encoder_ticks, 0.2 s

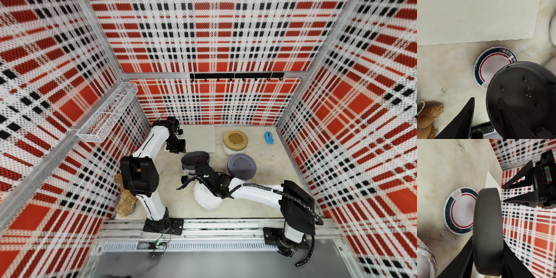R joints 67 110 74 2 26 -66, 276 156 156, 69 52 -50, 49 17 86, 35. L joints -1 105 95 -74 11 -1, 364 269 155, 9 -19 -98, -1 -98 19, 41. Camera -49 62 796, 64 6 -77, 8 -100 -1
2816,3296,2889,2076,2340,1302,35,2041,3246,3124,1205,2171,2040,41

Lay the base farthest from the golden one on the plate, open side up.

2815,3295,2893,2073,2339,1305,0,2041,3246,3124,1205,2171,2040,40
